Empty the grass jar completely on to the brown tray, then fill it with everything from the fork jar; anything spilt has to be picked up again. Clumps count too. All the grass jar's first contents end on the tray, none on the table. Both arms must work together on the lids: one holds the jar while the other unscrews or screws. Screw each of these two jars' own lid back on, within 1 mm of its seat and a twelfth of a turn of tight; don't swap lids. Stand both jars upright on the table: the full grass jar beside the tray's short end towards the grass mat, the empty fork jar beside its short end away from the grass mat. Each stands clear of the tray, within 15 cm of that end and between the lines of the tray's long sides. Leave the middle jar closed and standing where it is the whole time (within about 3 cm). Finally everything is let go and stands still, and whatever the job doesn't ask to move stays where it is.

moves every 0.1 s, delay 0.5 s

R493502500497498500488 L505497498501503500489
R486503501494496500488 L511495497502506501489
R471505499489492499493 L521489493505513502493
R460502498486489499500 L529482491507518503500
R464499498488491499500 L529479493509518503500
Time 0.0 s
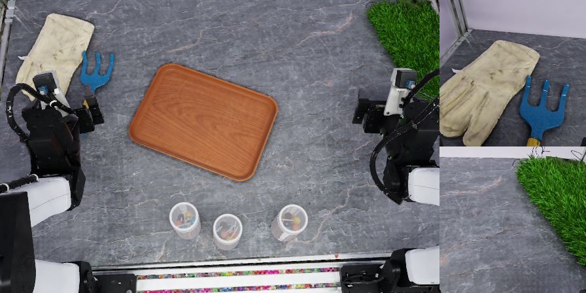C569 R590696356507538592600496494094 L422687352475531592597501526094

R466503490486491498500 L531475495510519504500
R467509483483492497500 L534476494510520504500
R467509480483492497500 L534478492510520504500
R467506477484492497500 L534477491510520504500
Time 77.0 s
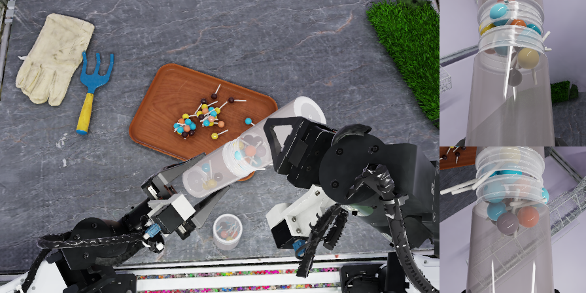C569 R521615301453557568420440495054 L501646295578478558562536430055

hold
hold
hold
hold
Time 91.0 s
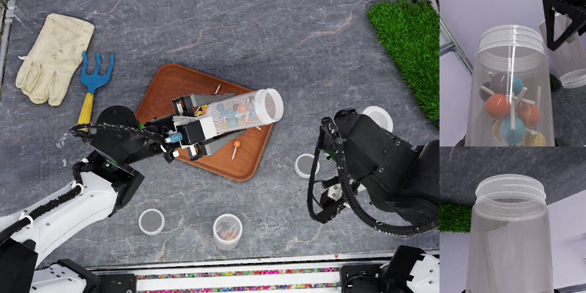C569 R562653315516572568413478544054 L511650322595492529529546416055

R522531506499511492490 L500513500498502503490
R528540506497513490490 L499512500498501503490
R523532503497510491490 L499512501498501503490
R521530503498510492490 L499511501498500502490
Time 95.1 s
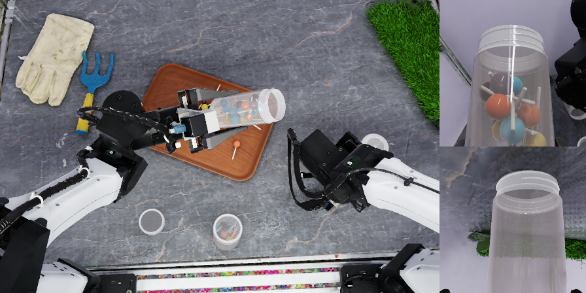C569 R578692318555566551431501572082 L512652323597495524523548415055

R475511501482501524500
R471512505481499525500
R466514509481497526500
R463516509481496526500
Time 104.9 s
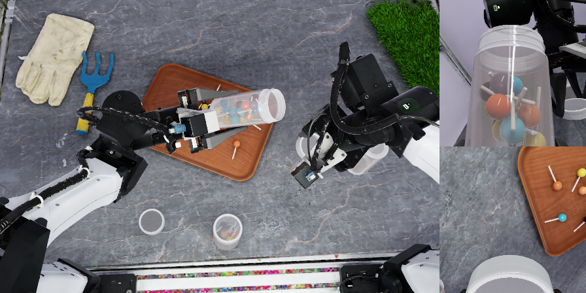C569 R545675318461590517435459564056 L512652323597495524523548415055

R475444500509489524490
R472459505507490519490
R474471509506492515490
R477482512505495512490
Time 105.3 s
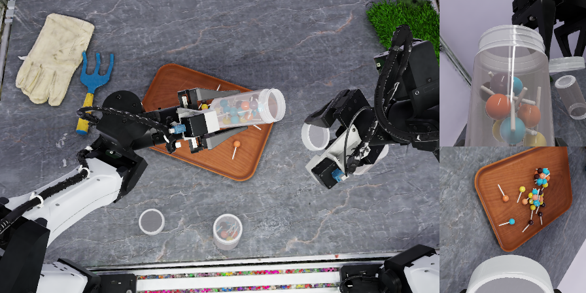C569 R542653316440577524443438554056 L512652323597495524523548415055

R480488512503496510490
R481490512503497509490
R485493511502497507490
R485498511501498505490
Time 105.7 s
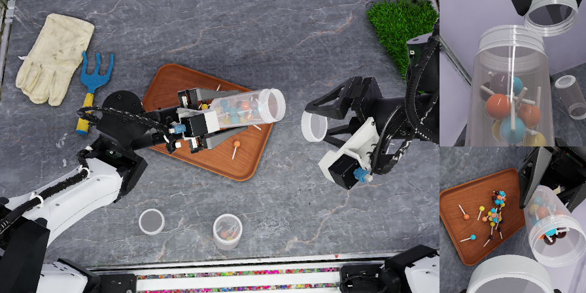C569 R537640315426563524451425545056 L512652323597495524523548415055

R485502510501498504490
R485504510501499503490
R487505510501499503490
R490505510
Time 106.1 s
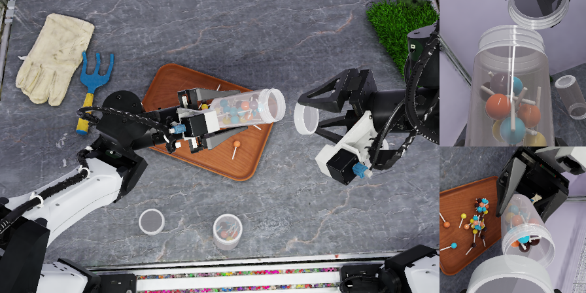C569 R533637316421557523455421541056 L512652323597495524523548415055

R492504510
R493504509
R493505509
R494505509
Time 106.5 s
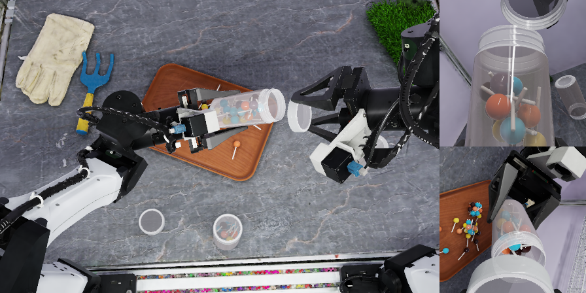C569 R531637316419555522456420540056 L512652323597495524523548415055

R494505509
R495504507
R496502504
R498499501
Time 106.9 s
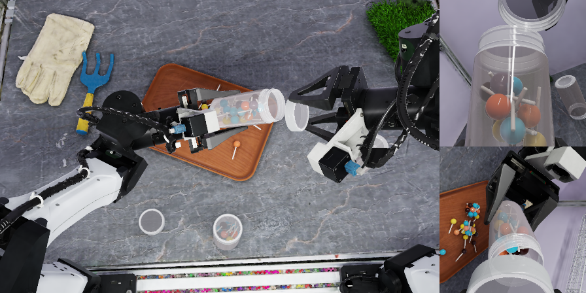C569 R530636317419554523457419539056 L512652323597495524523548415055

hold
hold
hold
hold
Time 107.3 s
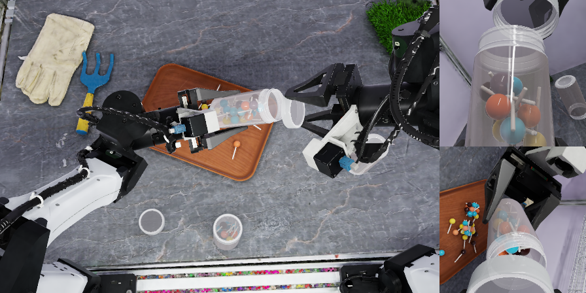C569 R529638319419554522457419540056 L512652323597495524523548415055

R496505504499500500490
R493510508498500500490
R493510508
R493510507
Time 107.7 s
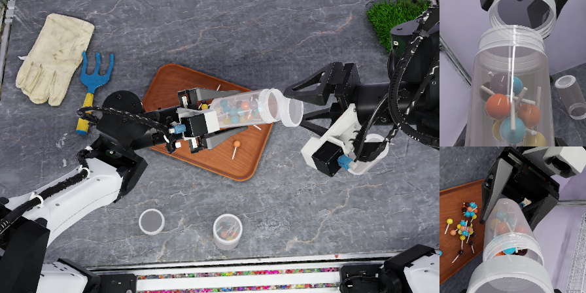C569 R529638319418553523458419540056 L512652323597495524523548415055

R493506505
R492503504
R491501506
R491501507500501498490
R490501506499500496490
R490499504499499496490
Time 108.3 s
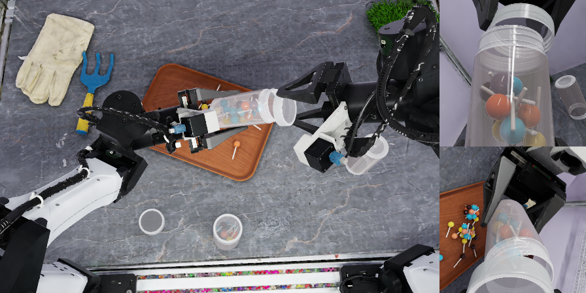C569 R526641320418554521457419541056 L512652323597495524523548415055

R493501501498499493490 L500498501
R495499501498500491490 L500498500
R496501500498499491490 L501498500
R496504499499499492490 L501498499
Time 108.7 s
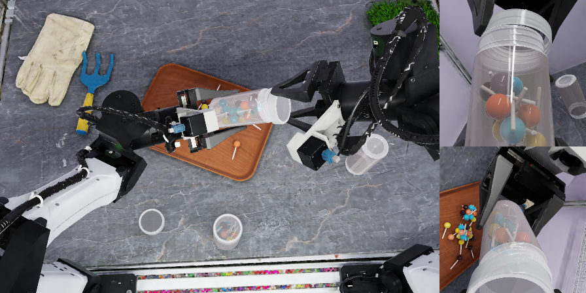C569 R524641322419554521457420541056 L511652323597495523523548415055

R497503498500498495490 L502498499
R497503498501498496490 L502498499
R497503498483513502490 L502498499
R497503498466527507490 L502498499
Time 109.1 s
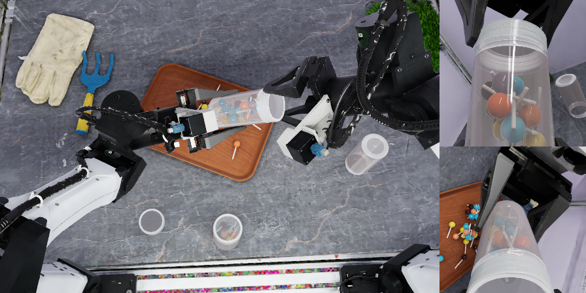C569 R522642323423561519452425545056 L511652324597495524524548415055

R497502499451540512490 L501498499
R497501499444547515490 L501497499
R496500499440550517490 L501497499
R496499500438552518490 L501497499
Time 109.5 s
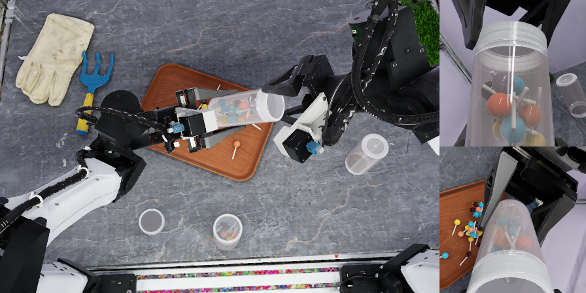C569 R522642323425563520452427548056 L511652324597495524523548415055

R495499500446545516490 L500497499
R495499500454539513490 L500496499
R495498501461533512490 L500496499503501500490
R495498502465531511490 L500496500503501500490
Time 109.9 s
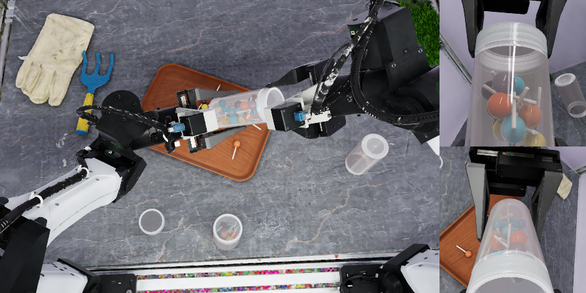C569 R523643322426564520488458590056 L511653324597496524524547415055

R496498503467529510490 L500496500503501500490
R496498503468529509490 L500496500503500500490
R496498504469528509490 L500496500
R497498504470528509490 L500496500503500500490
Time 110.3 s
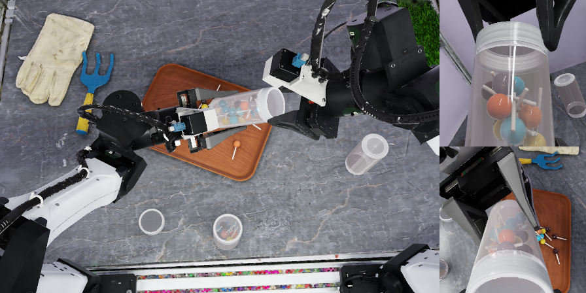C569 R522644321426565519529504596056 L511653324597496524523546414055

R497498505470528509490 L500496500503500499490
R500500500500500500490 L500494501506499499490
R500500500500500500490 L499491505511497499490
L499490507513496499490
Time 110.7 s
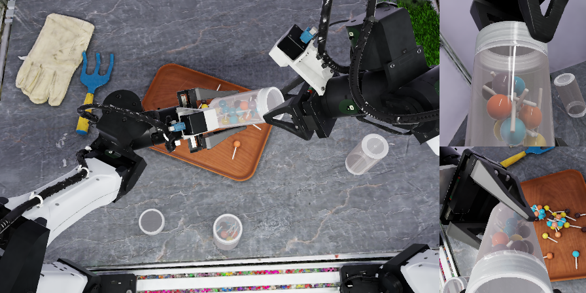C569 R522643320426565519551536578056 L511653324597496524523546414055

L499491505511497499490
L499491504510497499490
L499492504509497499490
R500500500497502501490 L499492504508498499490
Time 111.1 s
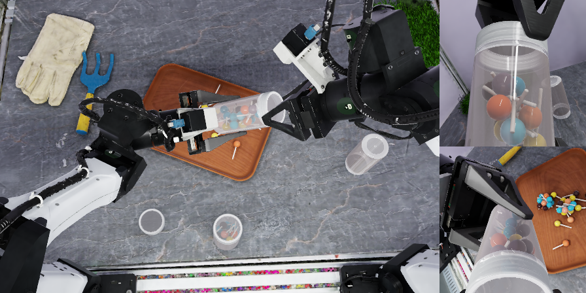C569 R522644319427566517555542572056 L511654322598498521520539410055

R500500499497502501490 L499492503508498499490
R500500499497502501490 L499492503507498499490
R500500499497502501490 L499493503507498499529
R500500499496502501490 L499493503507498499529
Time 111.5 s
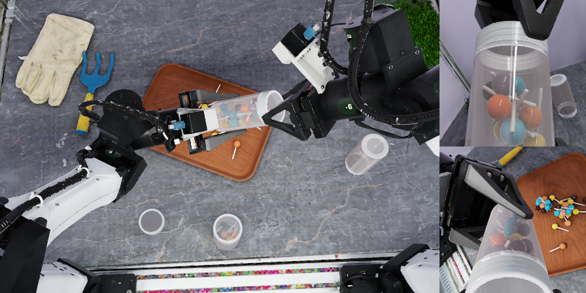C569 R522644319427566518555540573056 L511654323598498522521542412055

R500501499497502501490 L499493502505499499525
L498505500495500501500
L498510500490501502500
R501500500502498499490 L498510499490501502500
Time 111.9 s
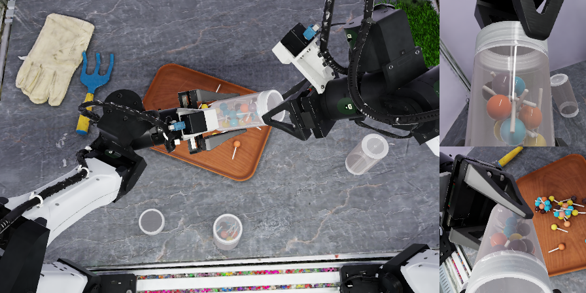C569 R522644319427566518555540573056 L511654323597497522521544413057

R501500500503498499490 L489510497490501501500
R500499500503498499490 L479510495492501501500
R502503501503497497490 L466513492492500502500
R504506501503496495490 L459515490491499503500
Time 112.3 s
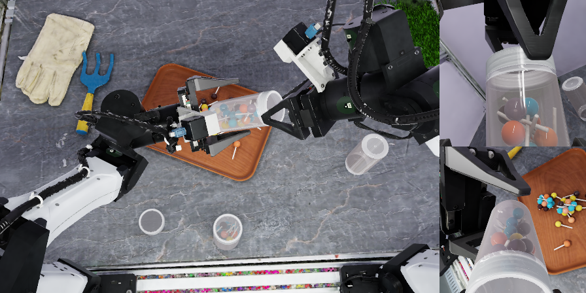C569 R522644319427566517557545569056 L512650324597492523524555420082

R505507501502496494490 L467515489492499503500
R510514502502493489490 L478522489486496506500
R514517505505489485490 L488532488480494509500
R518520507507485482490 L490542488475491513500
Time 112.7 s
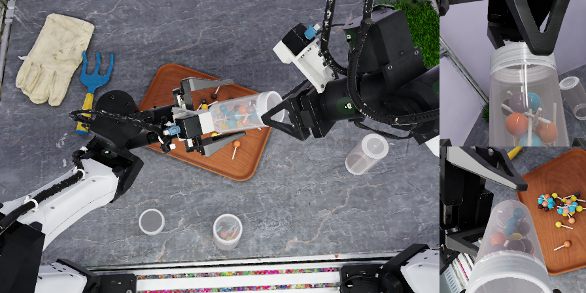C569 R522644319427566517555544571056 L507650323597493524524551418083

R522522508509484480490 L489549490473488515500
R525523507509482478490 L488556490471487517500
R526523506509481477490 L487560488470486518500
R527522507508481477490 L486559487470485519500
